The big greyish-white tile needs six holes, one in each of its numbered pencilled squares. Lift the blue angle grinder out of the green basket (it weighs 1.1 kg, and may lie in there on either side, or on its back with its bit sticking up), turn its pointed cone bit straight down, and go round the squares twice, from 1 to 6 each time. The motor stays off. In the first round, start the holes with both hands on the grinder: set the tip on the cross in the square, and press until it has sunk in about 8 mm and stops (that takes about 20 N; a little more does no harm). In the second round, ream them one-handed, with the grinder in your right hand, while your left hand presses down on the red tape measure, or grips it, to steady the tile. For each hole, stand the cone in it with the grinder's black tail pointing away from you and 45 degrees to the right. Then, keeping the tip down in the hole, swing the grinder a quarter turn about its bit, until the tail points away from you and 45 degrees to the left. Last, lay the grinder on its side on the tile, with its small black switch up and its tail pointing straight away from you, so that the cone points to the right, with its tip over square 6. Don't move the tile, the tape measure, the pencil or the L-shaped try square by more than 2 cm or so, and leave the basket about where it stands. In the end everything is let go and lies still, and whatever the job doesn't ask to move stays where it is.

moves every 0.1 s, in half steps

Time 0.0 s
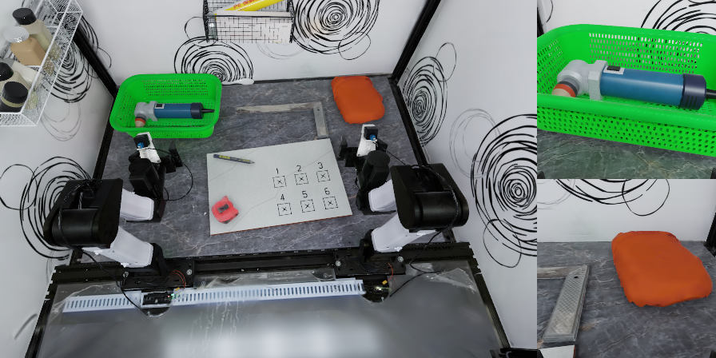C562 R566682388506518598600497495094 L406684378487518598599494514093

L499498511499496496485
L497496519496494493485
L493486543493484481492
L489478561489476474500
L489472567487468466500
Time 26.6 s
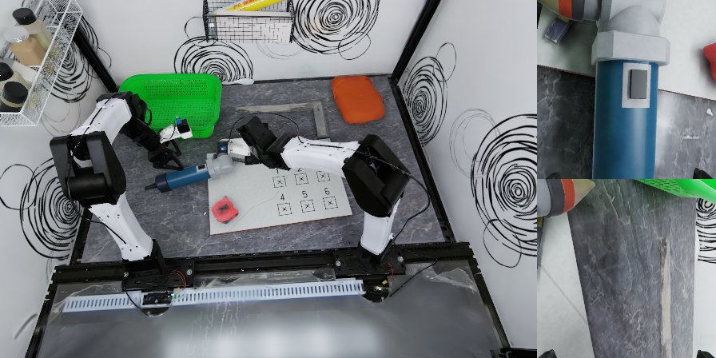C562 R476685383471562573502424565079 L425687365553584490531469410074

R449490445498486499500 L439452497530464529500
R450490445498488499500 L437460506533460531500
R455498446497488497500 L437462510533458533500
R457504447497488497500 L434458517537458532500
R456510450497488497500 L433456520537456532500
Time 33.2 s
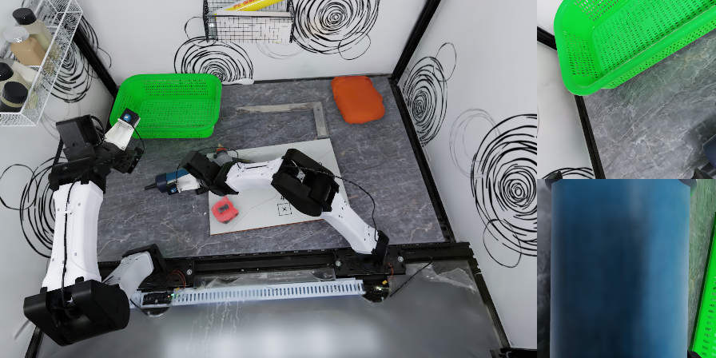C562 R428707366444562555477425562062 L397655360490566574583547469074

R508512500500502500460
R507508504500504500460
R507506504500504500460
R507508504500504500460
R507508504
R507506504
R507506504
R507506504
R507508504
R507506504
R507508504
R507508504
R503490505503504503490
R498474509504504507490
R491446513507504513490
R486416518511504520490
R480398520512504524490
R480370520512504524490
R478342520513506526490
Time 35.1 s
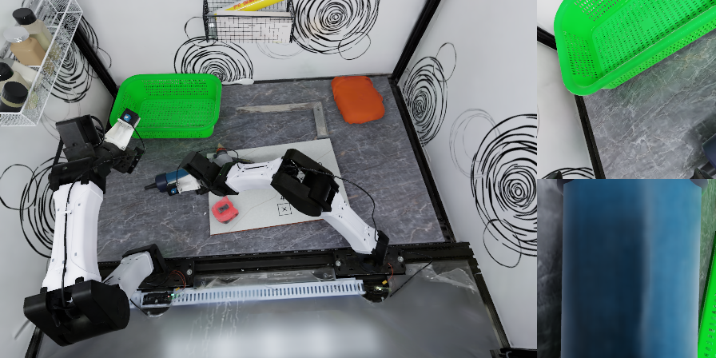C562 R428708365444563555477425562058 L397655360490566574583547469074

R478344520513506526490
R479346522515504525490
R477346523517502527490
R477344523519502526490
R475346523520502528490
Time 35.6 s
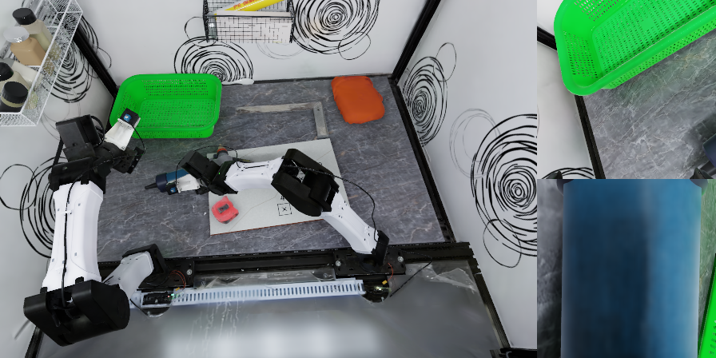C562 R429708365446565554477427564058 L397655360490566574583547469074

R475346523520502528490
R475348523520502528490
R473350524520502530490
R469356525519504532490
R465362524517504535490
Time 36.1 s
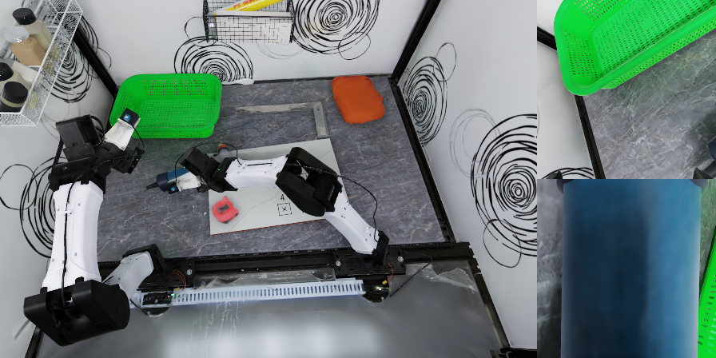C562 R430703365447565555474426563058 L397655360490566574583547469074

R475368521511506534490 L504500501
R491384515503508528490 L511502501499502498500
R516424512490516525490 L527504501500502494500
R537470513477524523490 L541506500502502491500
R555510513467530523490 L551508499501502487500
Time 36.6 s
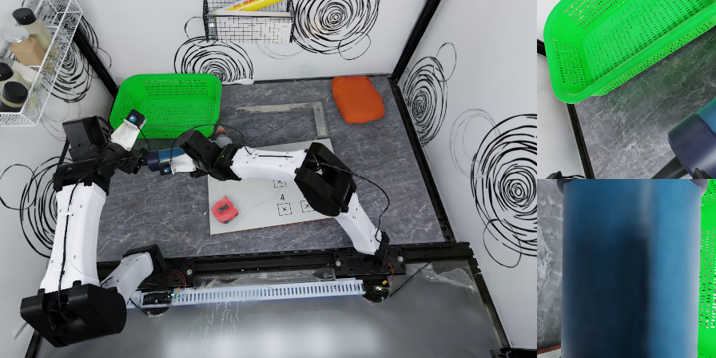C562 R431682369443556560491423563058 L402655360495566575583545466074

R567540511460532523490 L549506498501498487500
R572554506459534523490 L547506498503496487500
R563550502458534528490 L549510498501494487500
R553534498459532533490 L549510498503492487500
R545516497463532539490 L548506500503492487500
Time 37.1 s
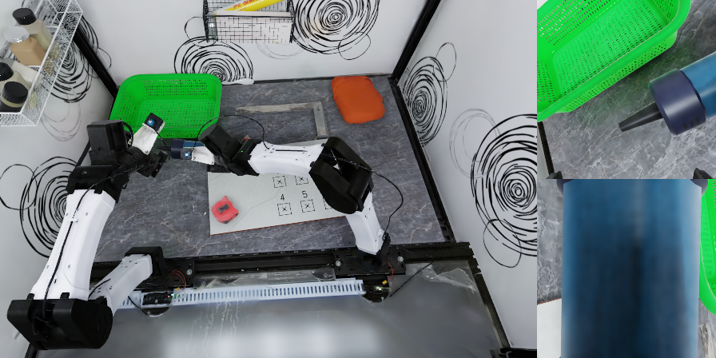C562 R448687374452564560514438577058 L415658359504567574584538461074

R539502498466534542490 L546504501505492486500
R535496501467536546490 L547502504505490486500
R534498504468536545490 L549502504507490486500
R533502506468536545490 L551502505507490486500
R533506508468536545490 L550502503507490486500
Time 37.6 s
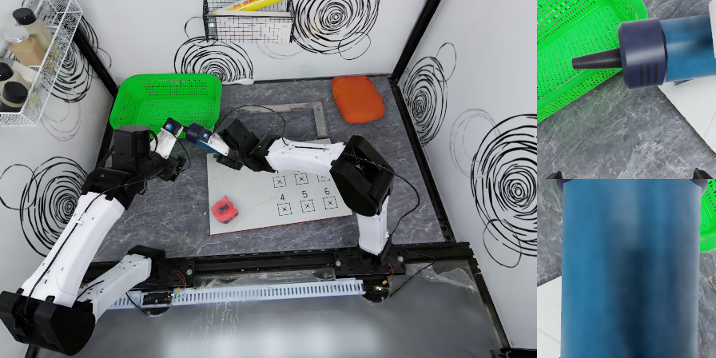C562 R459683376454565561545457579058 L428661357512567573586531458074

R533508508468536545490 L553500505509490485500
R531508506468534545490 L553500505509490485500
R529508507468534545490 L555502504506490484500
R527506507468534545490 L555500504506490484500
R527506507470534545490 L557504506506490484500
